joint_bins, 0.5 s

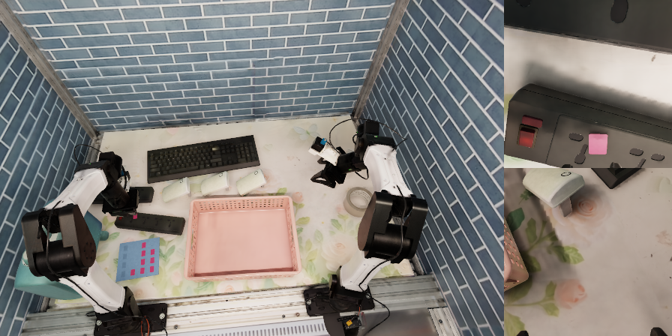R joints -17 97 79 -60 -40 -72, 361 -297 161, 33 58 -75, 87 -50 0, 73. L joints 6 102 73 -61 0 0, 315 338 63, -1 1 -100, 11 -99 -1, 23. Camera -119 -46 904, 57 -4 -82, -9 -100 -1

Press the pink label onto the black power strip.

128 128 128 128 128 128 203 120 131 126 133 128 120 66
